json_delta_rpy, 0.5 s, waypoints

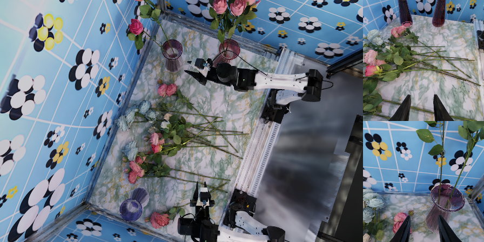R 480 -240 291, 96 -1 -28, 1 -100 6, 35. L 245 216 220, 30 -83 -47, -94 -34 0, 29. Camera 405 40 1210, 2 -6 -100, -93 -36 0

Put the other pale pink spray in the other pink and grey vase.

{"right": {"position": {"x": -57.0, "y": 33.5, "z": -21.6}, "rotation": {"roll": 1.5, "pitch": 7.9, "yaw": 5.0}, "grip": 0.39}, "left": {"position": {"x": -0.1, "y": -0.2, "z": 0.3}, "rotation": {"roll": -0.1, "pitch": 0.0, "yaw": 0.0}}}
